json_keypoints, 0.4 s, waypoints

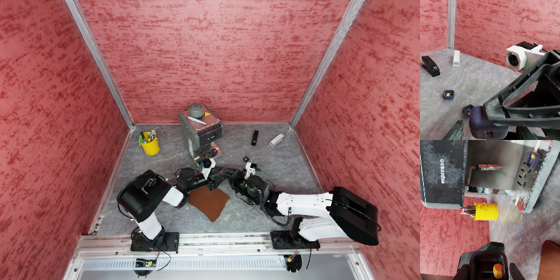R 253 -11 172, 76 60 -24, -6 -29 -95, 30. L 255 6 163, 38 -93 -3, -91 -38 18, 44. Camera -139 79 870, 64 -2 -77, -2 -100 1
{"right": {"points": [161.5, -82.8, 200.5, 254.8, -3.3, 196.1, 251.6, -18.0, 148.4]}, "left": {"points": [210.3, 117.0, 167.0, 226.1, -6.2, 168.8, 284.6, 17.9, 157.4]}}

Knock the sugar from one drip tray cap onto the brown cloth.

{"right": {"points": [161.2, -82.2, 199.1, 253.6, -3.9, 188.5, 251.2, -15.8, 151.3]}, "left": {"points": [210.0, 117.3, 168.1, 236.5, -1.6, 167.4, 274.0, 14.0, 160.1]}}
